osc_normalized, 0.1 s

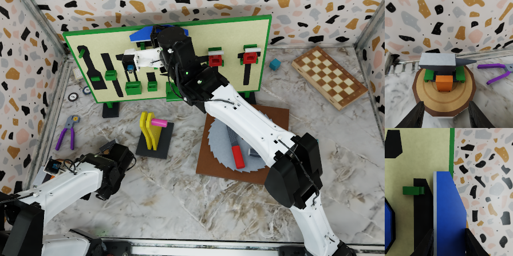R 518 115 320, 88 43 -22, 23 4 97, 40. L 202 395 95, 20 88 -44, 98 -21 3, 54. Camera -13 -21 860, 44 7 -90, 3 -100 -6

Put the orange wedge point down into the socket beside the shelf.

[0.000, -0.001, -0.002, 0.000, 0.000, 0.000, 1.00, -0.002, -0.001, 0.001, 0.000, 0.000, 0.000, -0.18]
